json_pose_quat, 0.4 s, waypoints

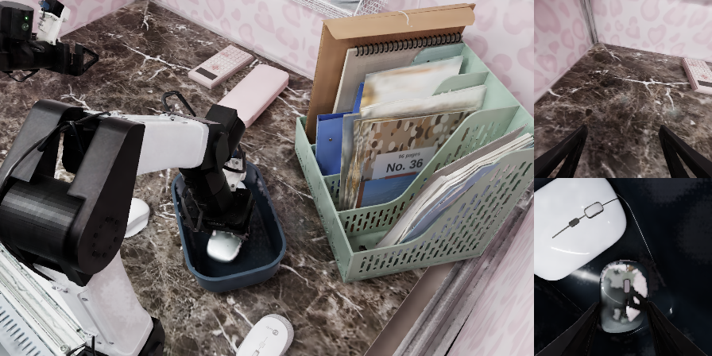R 269 -231 34, 16 -8 -98, 41 -90 14, 56. L 389 354 76, 86 17 -48, 23 -97 7, 89. Camera -39 -567 691, 51 41 -75, 64 -77 1
{"right": {"position": [0.269, -0.231, 0.034], "rotation": [0.056, 0.973, 0.214, 0.069], "gripper": 0.056}, "left": {"position": [0.389, 0.354, 0.076], "rotation": [0.032, -0.853, -0.118, -0.507], "gripper": 0.089}}

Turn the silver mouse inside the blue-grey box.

{"right": {"position": [0.273, -0.225, 0.040], "rotation": [0.078, 0.995, 0.000, 0.064], "gripper": 0.045}, "left": {"rotation": [0.032, -0.853, -0.118, -0.508]}}
